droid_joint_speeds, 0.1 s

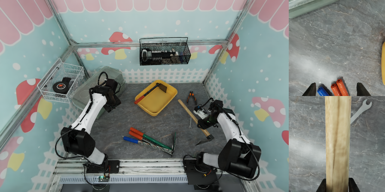R joints -17 74 53 -61 -11 -41, 232 -344 106, 18 13 -98, 42 -91 -5, 25. L joints -13 90 89 -73 -7 -52, 325 250 202, 26 5 -96, 64 -76 13, 53. Camera -122 42 882, 62 0 -78, -1 -100 0

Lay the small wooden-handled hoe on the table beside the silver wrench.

[-0.50, 0.01, -0.20, 0.21, 0.00, 0.02, 1.00, 0.00, 0.00, 0.00, 0.00, 0.00, 0.00, 0.44]
